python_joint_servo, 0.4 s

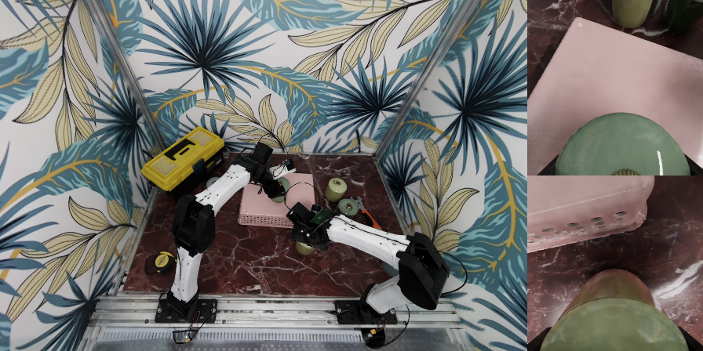R joints 45 89 59 -52 13 60, 230 -122 71, 24 -6 -97, -27 -96 -1, 80. L joints -31 119 107 -46 24 34, 418 -17 157, 21 -60 -78, -95 -32 0, 79. Camera -97 59 880, 62 -1 -79, 0 -100 2
right.servo_j([0.792, 1.545, 1.030, -0.903, 0.228, 1.052])
right.gripper.move(0.080)
left.servo_j([-0.533, 2.080, 1.876, -0.797, 0.422, 0.597])
left.gripper.move(0.079)

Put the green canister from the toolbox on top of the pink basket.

right.servo_j([0.793, 1.555, 1.023, -0.892, 0.252, 1.066])
right.gripper.move(0.039)
left.servo_j([-0.531, 2.079, 1.872, -0.792, 0.429, 0.598])
left.gripper.move(0.039)
